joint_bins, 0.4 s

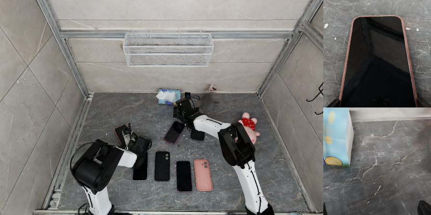R joints 31 136 100 -6 28 22, 568 -65 55, 80 -8 -59, -8 -100 2, 91. L joints -27 104 36 14 -44 -41, 366 254 14, 69 44 -58, 52 -85 -2, 74. Camera -108 68 899, 63 1 -77, 1 -100 0

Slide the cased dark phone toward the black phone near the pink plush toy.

128 128 128 128 128 128 254 126 122 130 118 126 125 241
